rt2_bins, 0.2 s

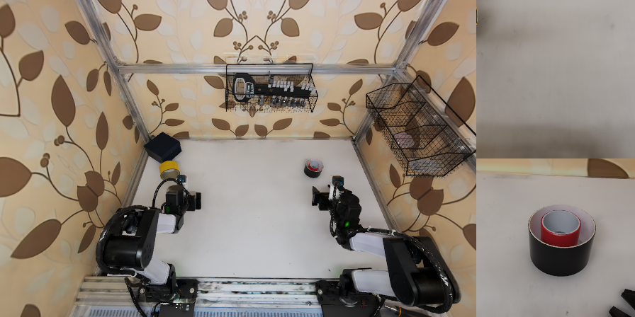R 349 -289 117, 95 0 -32, 1 -100 3, 93. L 358 286 47, 80 -1 -60, -1 -100 0, 93. Camera -138 55 888, 64 1 -77, 1 -100 -1

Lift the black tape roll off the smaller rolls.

0 162 127 121 129 158 128 0 128 128 128 128 128 128 0
